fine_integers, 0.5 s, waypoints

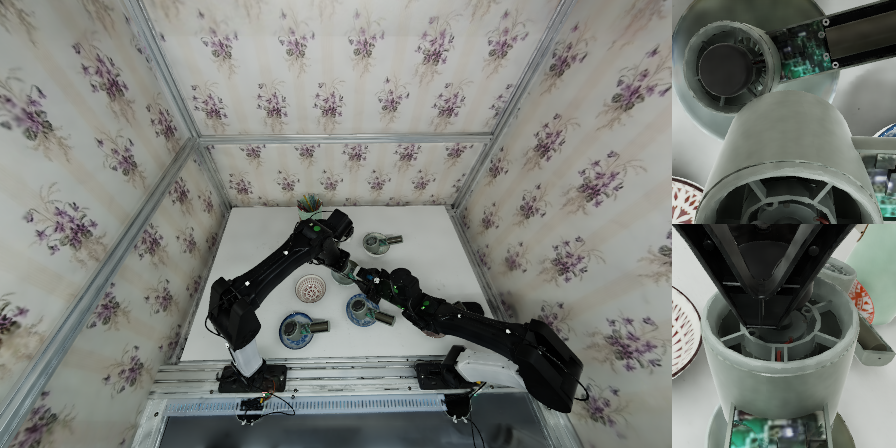R 263 -31 174, 63 68 -38, 77 -52 37, 36. L 290 42 206, 21 -24 -95, -56 -82 9, 31. Camera -122 58 896, 65 -2 -76, -2 -100 1
26262,-3147,17354,-19894,-13986,-16043,3559,29017,4166,20579,28147,-8462,4074,3104

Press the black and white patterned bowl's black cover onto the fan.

26173,-3082,17321,-19822,-13991,-16009,0,29607,3556,19179,28160,-8464,4246,0
